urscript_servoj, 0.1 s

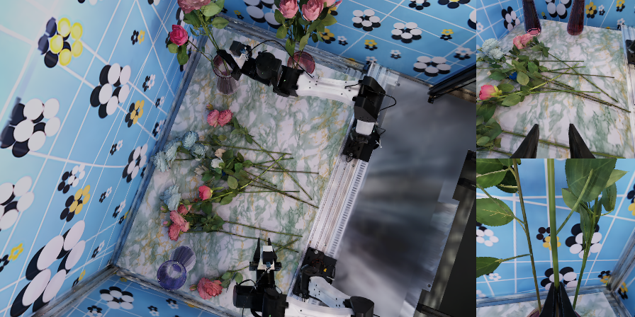R joints 2 111 88 16 9 -1, 604 -316 296, 98 -13 -11, -13 -99 4, 2. L joints 15 71 59 -67 62 79, 245 216 220, 30 -83 -47, -94 -34 0, 29. Camera 405 40 1210, 2 -6 -100, -93 -36 0
servoj([0.0265, 1.9407, 1.5405, 0.2876, 0.1551, -0.0146]) # right
rq_move(250) # right
servoj([0.2667, 1.2402, 1.0212, -1.1773, 1.0816, 1.3811]) # left
rq_move(174) # left

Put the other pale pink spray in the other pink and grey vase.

servoj([0.0263, 1.9575, 1.4880, 0.3333, 0.1537, -0.0059]) # right
rq_move(255) # right
rq_move(172) # left
